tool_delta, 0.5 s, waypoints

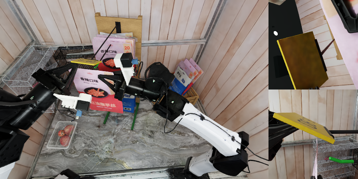R -111 297 319, -95 -20 23, 24 1 97, 3. L -182 240 302, 54 -23 81, -22 89 40, 2. Camera 858, -1 75 66, 100 1 0

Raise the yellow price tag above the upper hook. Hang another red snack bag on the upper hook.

R509500498499503499498 L500500500500500500499
